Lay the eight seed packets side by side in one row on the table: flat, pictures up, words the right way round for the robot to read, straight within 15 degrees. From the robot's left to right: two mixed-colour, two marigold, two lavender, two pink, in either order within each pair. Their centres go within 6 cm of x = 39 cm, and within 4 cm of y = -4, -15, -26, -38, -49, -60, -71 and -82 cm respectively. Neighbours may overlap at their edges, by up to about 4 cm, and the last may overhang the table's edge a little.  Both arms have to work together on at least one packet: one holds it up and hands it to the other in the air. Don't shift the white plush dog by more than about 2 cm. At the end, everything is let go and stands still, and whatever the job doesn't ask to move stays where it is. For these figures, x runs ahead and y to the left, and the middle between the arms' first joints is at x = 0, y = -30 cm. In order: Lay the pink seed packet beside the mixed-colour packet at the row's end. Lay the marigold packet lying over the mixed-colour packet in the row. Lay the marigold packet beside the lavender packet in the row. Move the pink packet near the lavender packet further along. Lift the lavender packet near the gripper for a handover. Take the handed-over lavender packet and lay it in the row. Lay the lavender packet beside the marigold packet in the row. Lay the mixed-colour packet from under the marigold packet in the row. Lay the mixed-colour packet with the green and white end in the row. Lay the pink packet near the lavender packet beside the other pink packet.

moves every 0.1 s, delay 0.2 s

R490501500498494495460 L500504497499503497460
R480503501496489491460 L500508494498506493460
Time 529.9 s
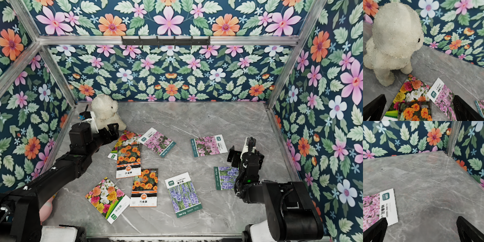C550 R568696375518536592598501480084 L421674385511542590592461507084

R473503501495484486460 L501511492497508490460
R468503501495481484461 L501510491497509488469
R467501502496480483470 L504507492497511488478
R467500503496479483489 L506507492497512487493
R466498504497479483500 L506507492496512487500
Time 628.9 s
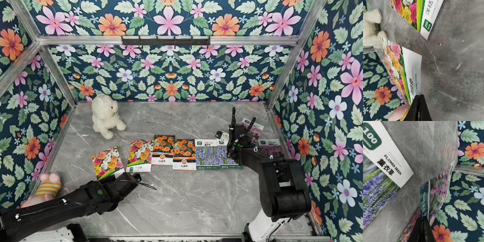C550 R573700383535566567531425558004 L428700337472571565529571435003

R506490483505477500497 L504506523501520498498
R506492482505476499497 L507506523501521498498
R504494482506473499497 L510507525502522498498
R502496482505475500497 L509507523502519497498
R504500481505475499497 L509510522503519497498
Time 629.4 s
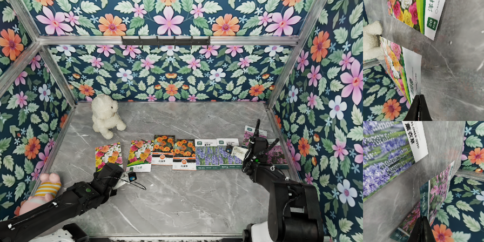C550 R581703371521567572519426564003 L423702344481572567515570430003

R500502484506474499497 L510512522503519496498
R496501489506478499497 L510511518503516496498
R495503493507481499497 L512513516504514496498
R493502499508482499498 L513512515505513495499
R495505499508484499498 L511515513505511495499
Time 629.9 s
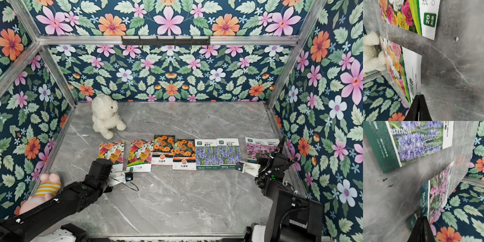C550 R585708363509568573509427567003 L421706349488572568505569427002

R496502501506488500498 L510508511505508495499
R494500504506490500498 L512505511506507494499
R494499507507492500498 L511504510506506494499
R495503505506494500498 L509508507504505495499
R496504504505495500498 L508509505503504495499
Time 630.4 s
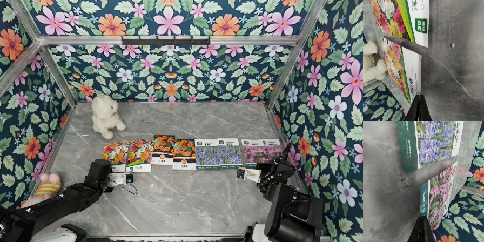C550 R585712361502566575502425566003 L422711351493572569500569428002

R497500505505495500498 L509507505504504495499
R498499506505495500498 L508507505504503495499
R497500504505496500498 L508508505504503495499
R497501503505496500498 L508506505504503495499
R496499503504496501498 L508503504504503495499
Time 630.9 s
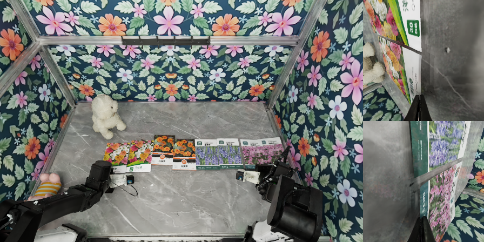C550 R585716362502565576501424565003 L422715351493572569499569428002

R496498502503496501498 L508500504504503495499
R496498501502496502498 L507500503503503495499
R496498501502496502498 L507501502503503495499
R496498501502496502498 L507502502502503495499
R496498501502497502498 L506501502502502496499
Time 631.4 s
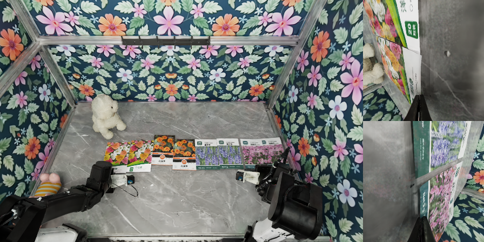C550 R586717362501564577500423564003 L422715352495571570499570429002

R496498501502497501498 L505499503502502497499
R496498501 L503498503502501498499
R498498501 L502499502
hold
hold
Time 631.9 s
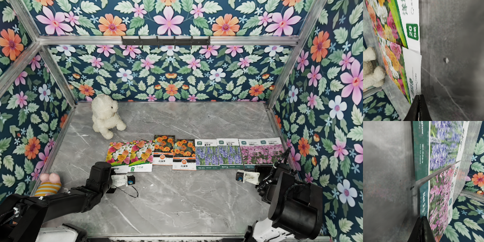C550 R584716362498563578499422563003 L424715353499570571500571430002

hold
hold
hold
hold
hold
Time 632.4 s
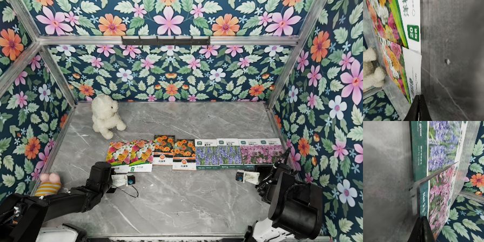C550 R584716362498562578499422562003 L424715353499570571500571430002

R501500500500500500514 L499500500500500500514
R501500500500500500513 L499500500500500500514
R500500500500500500510 L499500500500500500510
hold
hold
hold
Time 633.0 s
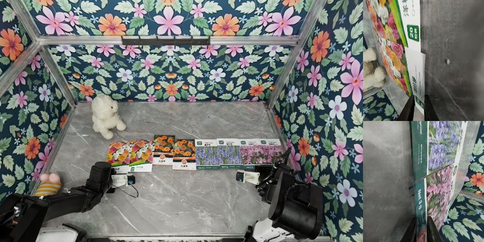C550 R585716362498562578499422562015 L424715353499570571500571430015

R499491493500502503500 L500491493500497498500
R500482486500504506500 L500482486500495495500
R499468482499507509500 L500467482500492492500
R498460481498508512500 L500460480498491491500
R495458480496508515500 L499457479495489491500
R496456481495509517500 L498454480494488491500
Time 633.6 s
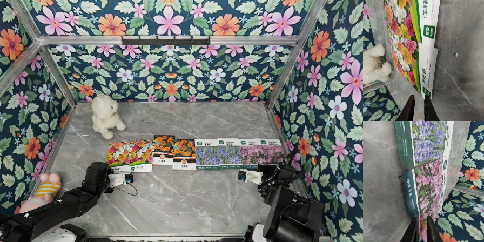C550 R586703358501558581505419558015 L424704349501566575511574434015

R495474484493507515500 L496472482494491494500
R493493487492504512500 L495491485493493498500
R492509490492502510500 L495505488493496501500
R495508493494501507500 L497503493495497501500
R497501497497501505500 L498497497
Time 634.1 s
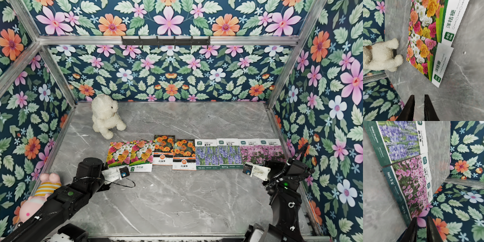C550 R585694355500561579517422560015 L424695345500569572521571432015

R498498499499501503500 L499494500
R500496500 L500493501
R501495502 L501493502
R501494502 L501495502
R501495502 L500497501
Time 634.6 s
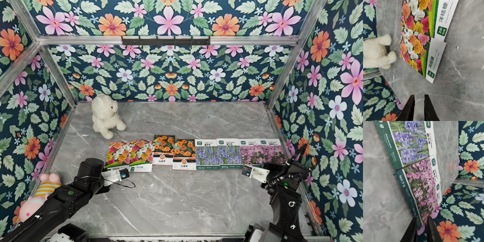C550 R584696354498564577520425562015 L423695345498571571522569431015

R501497501
hold
hold
hold
hold
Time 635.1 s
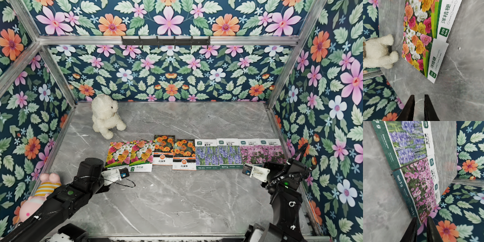C550 R585695354498563578520424562015 L423694345498570571522570432015

hold
hold
hold
hold
hold
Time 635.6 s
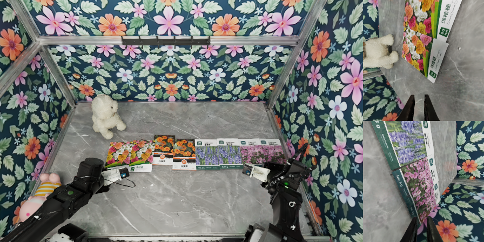C550 R585695354498563578520424562015 L423694345498570571522570432015

hold
hold
hold
hold
hold
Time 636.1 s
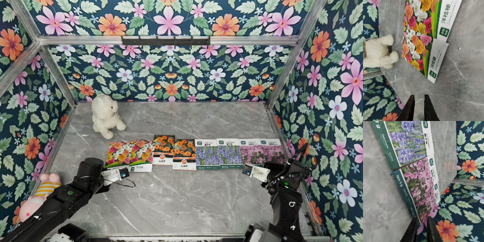C550 R585695354498563578520424562015 L423694345498570571522570432015

done
